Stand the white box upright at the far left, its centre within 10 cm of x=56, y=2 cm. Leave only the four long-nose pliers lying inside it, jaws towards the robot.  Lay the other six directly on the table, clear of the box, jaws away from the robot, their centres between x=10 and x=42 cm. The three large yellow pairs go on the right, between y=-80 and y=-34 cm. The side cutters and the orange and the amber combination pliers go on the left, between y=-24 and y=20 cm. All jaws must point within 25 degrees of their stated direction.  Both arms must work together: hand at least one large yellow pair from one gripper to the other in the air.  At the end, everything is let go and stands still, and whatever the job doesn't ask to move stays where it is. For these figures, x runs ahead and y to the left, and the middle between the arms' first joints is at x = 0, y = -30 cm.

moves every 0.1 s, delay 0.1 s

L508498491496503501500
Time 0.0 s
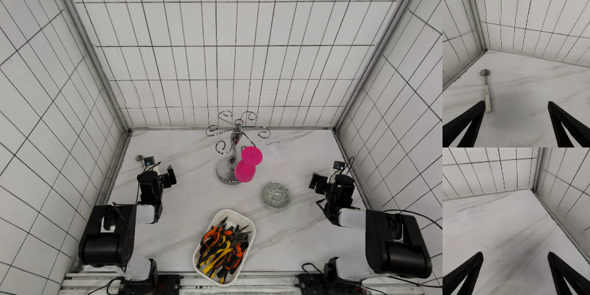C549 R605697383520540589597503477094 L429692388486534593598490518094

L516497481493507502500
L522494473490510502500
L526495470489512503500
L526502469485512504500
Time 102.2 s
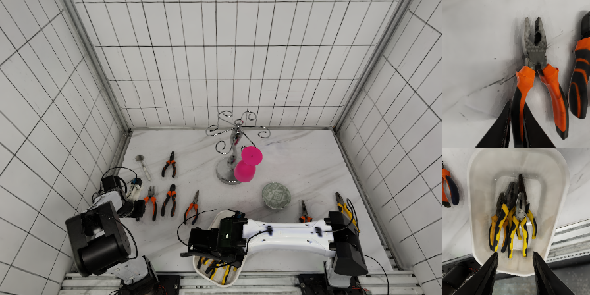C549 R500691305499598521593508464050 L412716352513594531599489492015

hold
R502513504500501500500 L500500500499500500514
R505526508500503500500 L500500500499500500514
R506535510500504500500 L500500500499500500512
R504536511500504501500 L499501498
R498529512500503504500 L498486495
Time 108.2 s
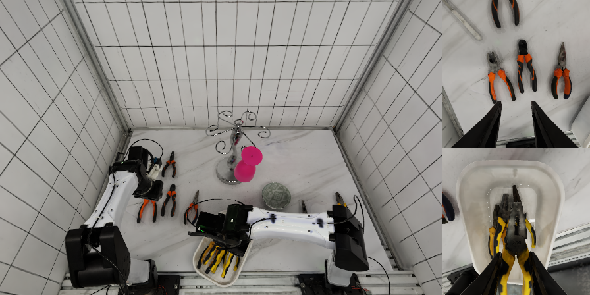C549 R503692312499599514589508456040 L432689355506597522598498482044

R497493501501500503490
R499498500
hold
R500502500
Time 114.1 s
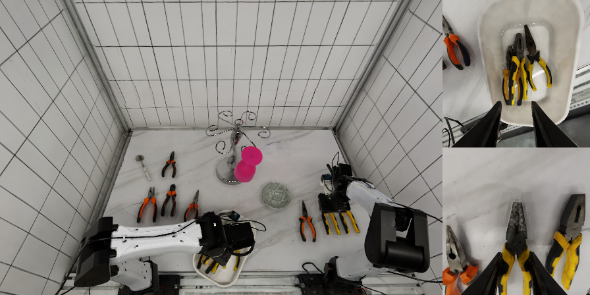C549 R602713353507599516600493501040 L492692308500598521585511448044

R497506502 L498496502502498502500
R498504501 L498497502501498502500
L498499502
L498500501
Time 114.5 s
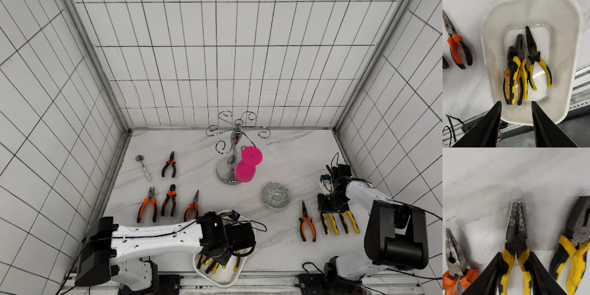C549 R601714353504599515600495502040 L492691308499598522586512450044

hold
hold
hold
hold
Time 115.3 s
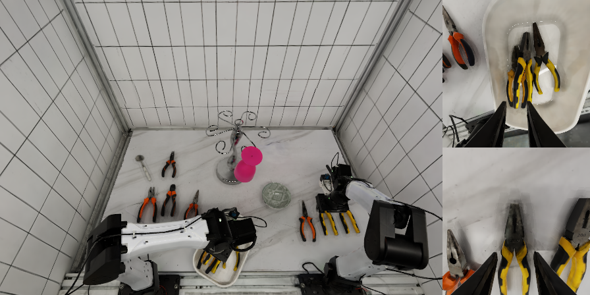C549 R601714354504599516600496502052 L490695312491598518585517451029

R500500498 L504531503494506499500
R500485495 L502531500496505498500
R499470493 L500529500496503499500
R499459492 L502522500497503498500
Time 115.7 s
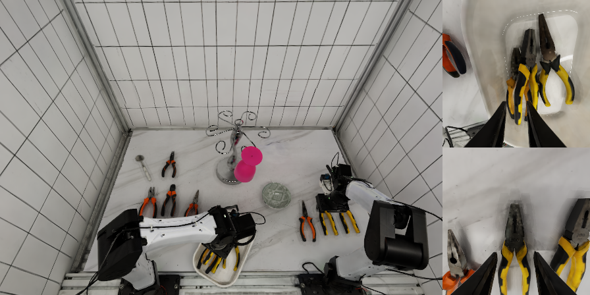C549 R601713353504599516600496502052 L490704314488598514583517447029

R496452490 L503519500497502497500
R492454485 L500520499497502498500
R488457479496500501500 L499521498497502499500
R478471472498502502500 L499516497497502499500
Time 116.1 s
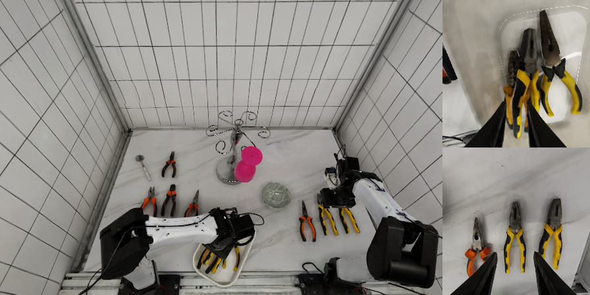C549 R600699352505598520600495502052 L490708315490598514583516447029

R472484469501504502500 L500511497497502499500
R470494467502506503500 L500507497497502498500
R476500471501507503500 L499507497497501499500
R482503478500508502500 L497507496497501499500
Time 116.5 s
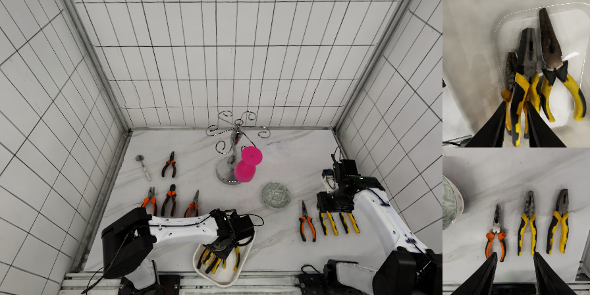C549 R592693345502597524600497502052 L491710315490599514583516446029

R486505483500507501500 L497506496497501500500
R488506486500506501500 L497505496
R491505488501506500500 L499503497
R493503491501505500500 L499503497
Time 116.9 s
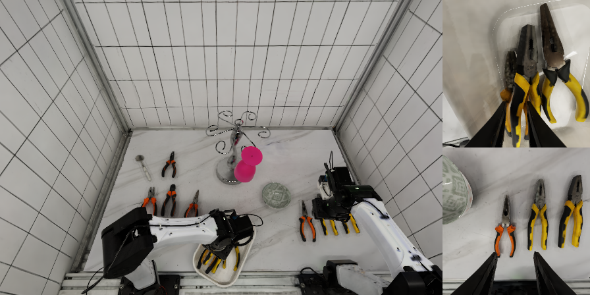C549 R586694340501597525600499498052 L491711315491599513583515446029

R494502493501504500500 L499503498
R495502494501504499500 L498502498
R495503493501504499500 L498502498
R495503493501503499500 L498502498
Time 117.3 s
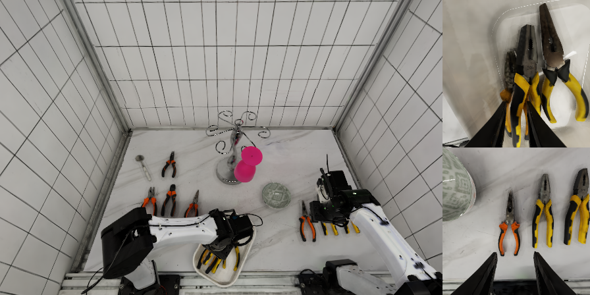C549 R584695337501597526600500496052 L491711315491599513583514445029

R498502496501503499500 L498502498
R500501498501503499500 L498502498
L498502498
L498502498
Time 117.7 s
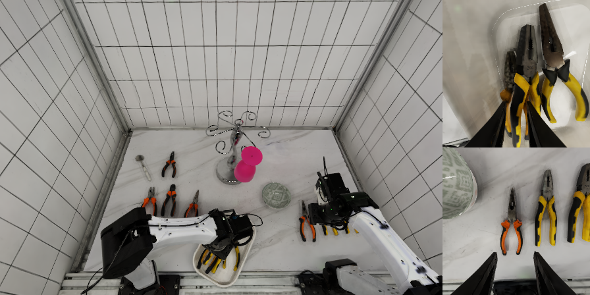C549 R583695336502596526600500495052 L491711315491599513583514445029

L498502498
L498502498
L498502498
L498502498
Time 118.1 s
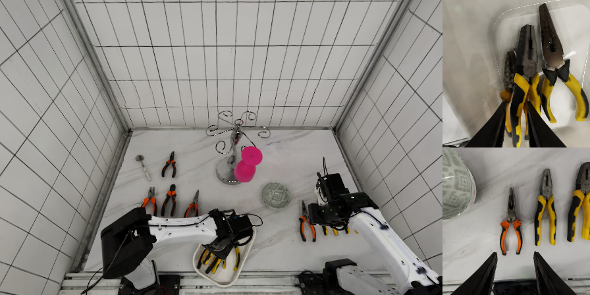C549 R583695336502596527600499494053 L491711315491599513583514445029

L498502498
L498502498
L498502498
L498502498
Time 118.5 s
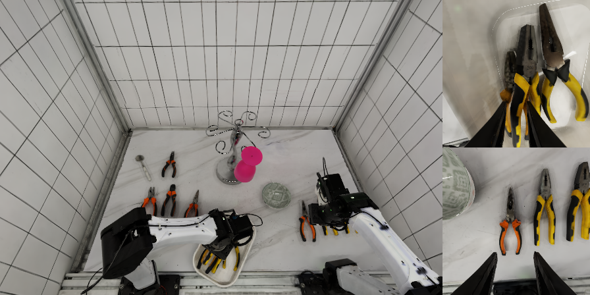C549 R583695336503596527600499493053 L491711315491599513583514445029

L498502498
L498502498499500501471
L498502498499500501471
L497499499500500501484
L497498500501500501485
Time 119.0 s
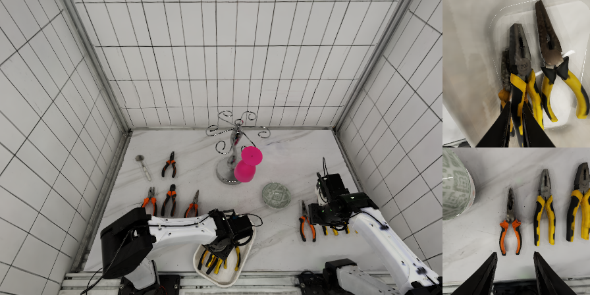C549 R583695336503596527600499493053 L491711315492599511582513445015

L497499500500500501485
L497499500
L497496500504500495490
L498493499508501488490
L498489500510502483490
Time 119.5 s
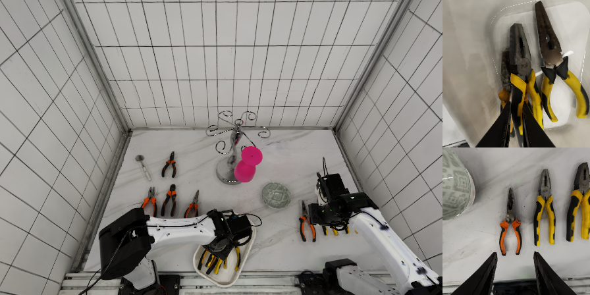C549 R583695336503596527600499493053 L491711314496599513583511445015

L499485501512502481490
L502482503513502481490
L505479504514502479490
L508476506516502478490
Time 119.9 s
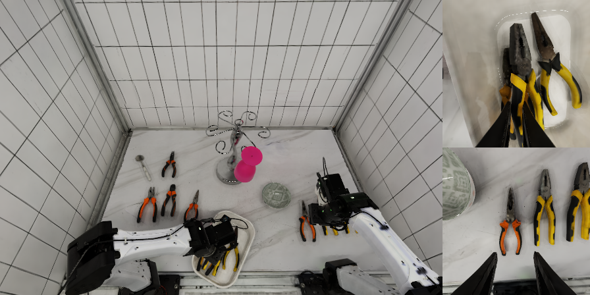C549 R583695336503596527600499493053 L488710312514597520583500444015

L510474508517502476490
L512471509517502475490
L515469511518502474490
L517467512515501480490
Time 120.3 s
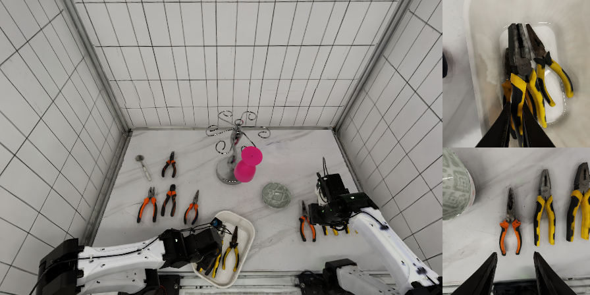C549 R583695336503596527600499493053 L485708311532590529580490441015

L519466513512500485490
L517453513509498489490
L516437511509498490490
L515419511509498489490
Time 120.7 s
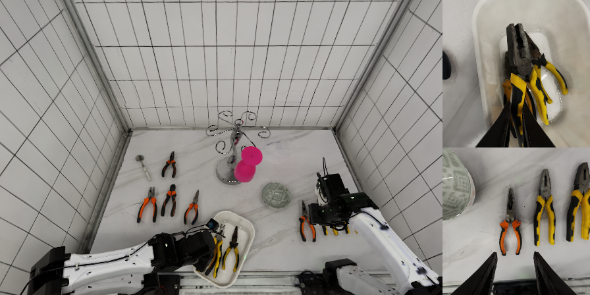C549 R583695336503596527600499493053 L485705311537587532579489439015

L515430511509498488490
L508433509507497491490
L503455507506497494490
L504463507506497494490
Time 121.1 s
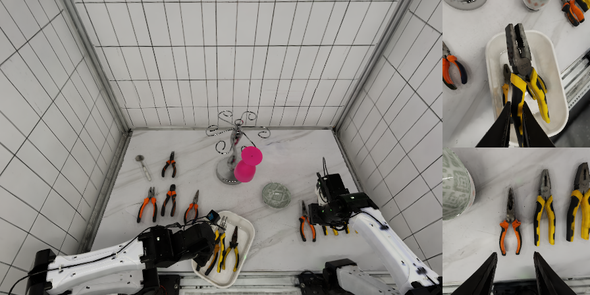C549 R583695336503596527600499493053 L487689311541585534578487438015

L508471508506497492490
L509473509506497492490
L512471510507497490490
L514470510507497489490
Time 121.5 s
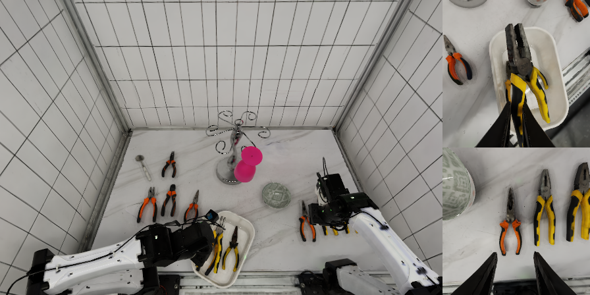C549 R583695336503596527600499493053 L485688311538586533578489438015

L513472510506497490490
L511479508505498491490
L508488505503498494490
L504495503501499497490
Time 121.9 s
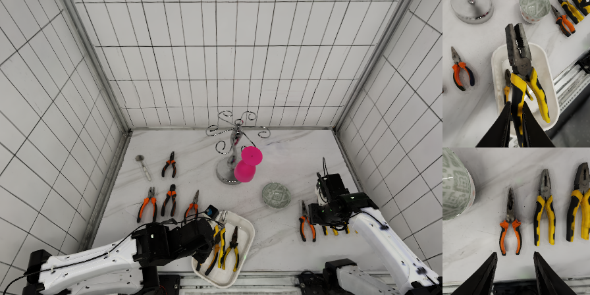C549 R583695336503596527600499493053 L488682313544582538578487439015

L502499501
hold
hold
hold
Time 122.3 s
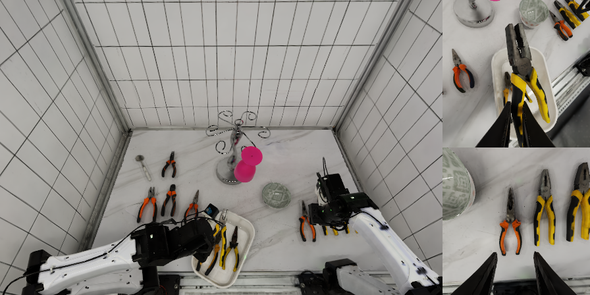C549 R583695336503596527600499493053 L488681313545580539578486440015

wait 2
L515503499500497501490
L530505500500492503490
L533504501500491502490
L536504504501487502490
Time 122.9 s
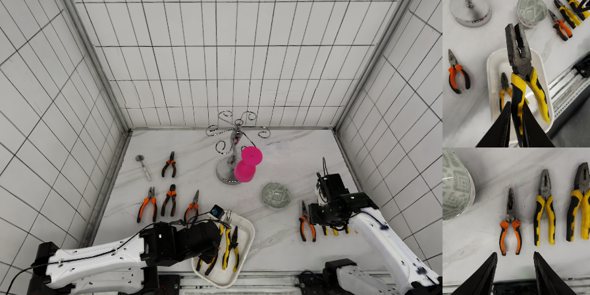C549 R583695336503596527600499493053 L494682312542582539580488441015

L534502506502484501490
L530499508503485500490
L532502507503485501490
L529505507503484503490
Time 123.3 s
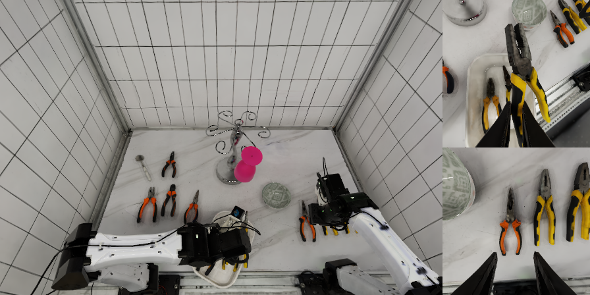C549 R583695336503596527600499493053 L507684313535583542586489449015

L526505506503485504490
L525507505503485506490
L523508506503484507490
L519508506503486508490
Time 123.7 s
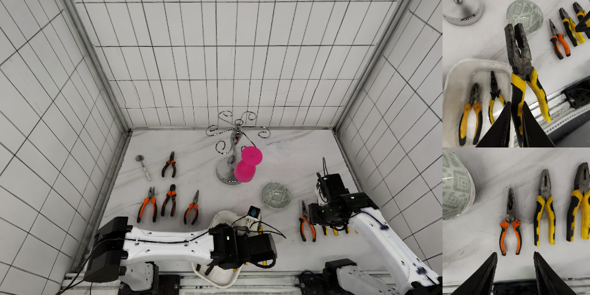C549 R583695336503596527600499493053 L521685313530584546591489461015

L518511506503485509490
L516513505503484511490
L507511505503486511490
L504518505503488512490
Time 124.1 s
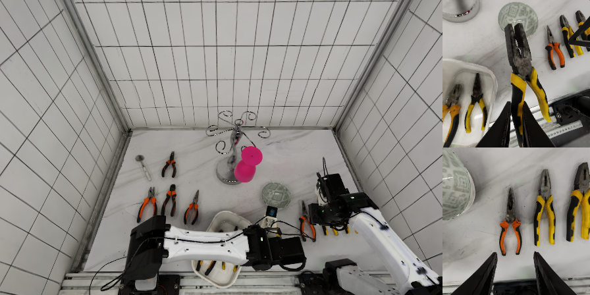C549 R583695336503596527600499493053 L536687314524584549596489473015

L501523505503489513490
L499534507503491512490
L492543507503495512490
L482537506503497511490
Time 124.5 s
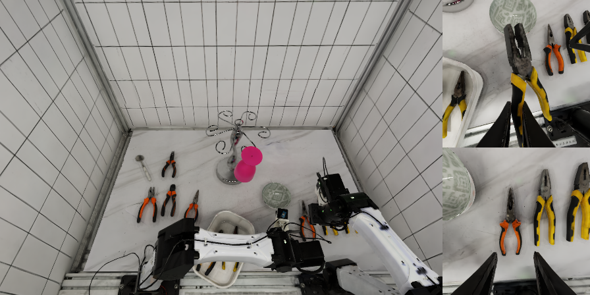C549 R583695336503596527600499493053 L543694315517585549598491482015

L483530507498498510490
L486527508492499510490
L488528508487499510490
L489529509484500510490
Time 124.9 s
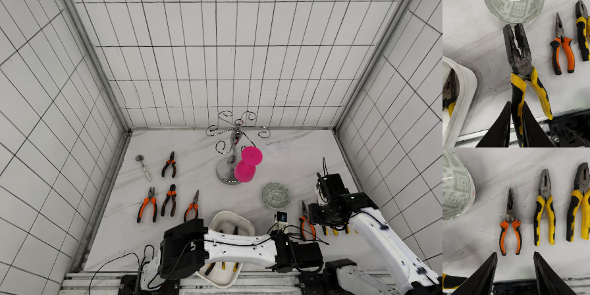C549 R583695336503596527600499493053 L544701315515587546598492484015

L490526506484502510490
L490523501485503509490
L490520498486504509490
L487517496490503510490
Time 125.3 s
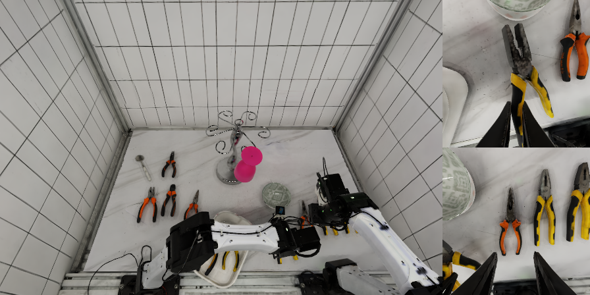C549 R583695336503596527600499493053 L546706319514593534599490487015

L486516497491503510490
L484516497491503510490
L483518498490503511490
L482519499489502511490
